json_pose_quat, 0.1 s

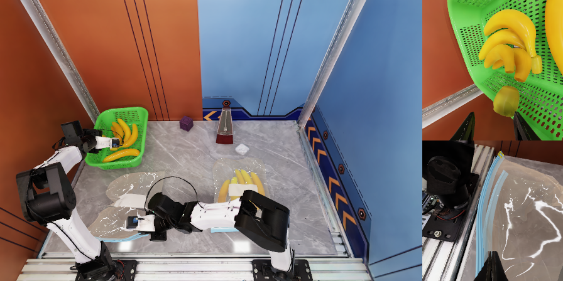R 109 185 98, -10 80 -60, 98 18 8, 2. L 512 447 154, 81 5 -58, -58 15 -80, 45. Camera -132 -63 880, 65 0 -76, 0 -100 0
{"right": {"position": [0.109, 0.185, 0.098], "rotation": [0.321, -0.558, -0.698, -0.313], "gripper": 0.002}, "left": {"position": [0.512, 0.447, 0.154], "rotation": [0.363, -0.589, 0.665, -0.282], "gripper": 0.045}}

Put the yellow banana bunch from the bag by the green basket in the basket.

{"right": {"position": [0.100, 0.186, 0.095], "rotation": [0.331, -0.544, -0.709, -0.303], "gripper": 0.000}, "left": {"position": [0.500, 0.449, 0.206], "rotation": [0.376, -0.604, 0.648, -0.272]}}
